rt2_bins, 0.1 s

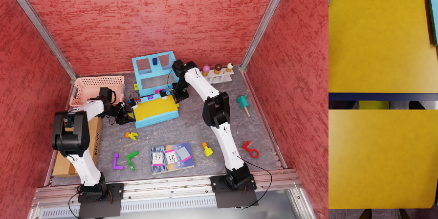R 452 -83 63, -3 24 -97, 97 25 3, 26. L 374 175 45, 15 -62 -77, -97 -24 0, 50. Camera -119 4 887, 53 -1 -85, -6 -100 -2

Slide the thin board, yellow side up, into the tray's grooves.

0 128 129 128 129 128 128 178 128 128 128 128 128 128 113
